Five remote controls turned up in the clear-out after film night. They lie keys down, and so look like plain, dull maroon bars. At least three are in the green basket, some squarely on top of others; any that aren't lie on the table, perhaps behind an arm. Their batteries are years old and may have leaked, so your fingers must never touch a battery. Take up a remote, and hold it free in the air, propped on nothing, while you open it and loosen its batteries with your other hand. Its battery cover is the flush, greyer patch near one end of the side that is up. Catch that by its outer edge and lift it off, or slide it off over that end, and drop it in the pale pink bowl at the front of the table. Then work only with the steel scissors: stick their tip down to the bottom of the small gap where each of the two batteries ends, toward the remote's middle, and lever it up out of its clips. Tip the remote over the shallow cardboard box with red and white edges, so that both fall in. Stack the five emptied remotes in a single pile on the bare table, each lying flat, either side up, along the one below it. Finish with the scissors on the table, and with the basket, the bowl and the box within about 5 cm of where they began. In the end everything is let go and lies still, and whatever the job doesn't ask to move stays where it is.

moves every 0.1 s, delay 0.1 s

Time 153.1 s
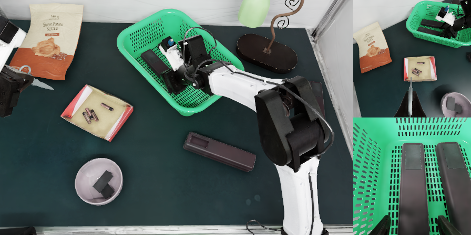C561 R506675380458575552577500563063 L436608329528569567587511452004

R504515494497501499500
R504512494
R504511494
R505512493
R505512493497500498500
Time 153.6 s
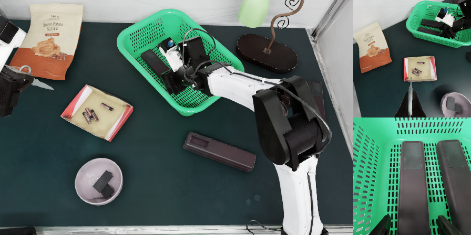C561 R506676380458575552578500563063 L436608329528569567587511452004

R504510494
R502506497
R502504498
R502504498
R502503498
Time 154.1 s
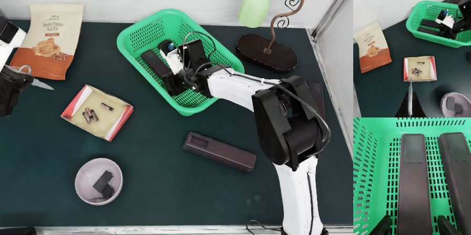C561 R506678379459576551578501563063 L436608329528569567587511452004

R502503499
R501502499
hold
hold
hold
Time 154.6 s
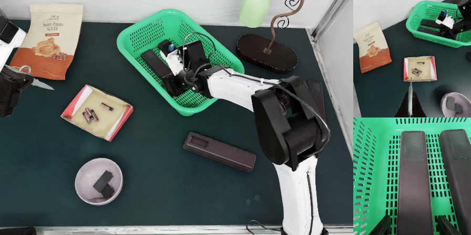C561 R507679379459576550578501563063 L436608329528569567587511452004

hold
hold
R500501500500500500460
R500503500500500500460
R500503500500500500460
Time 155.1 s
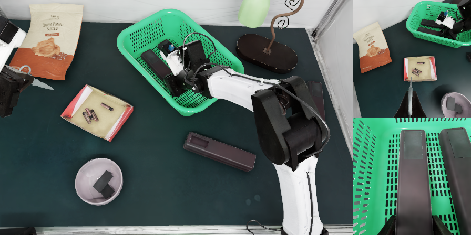C561 R507679378460577550578501562046 L436608329528569567587511452004

R500503500500500500460
R500503500500500500460
R500503500
R500488500502500501490
R500473500503500502490
R500468500503500503490
R500453500505500504490
R500439501506500505490
R498426502508499506490
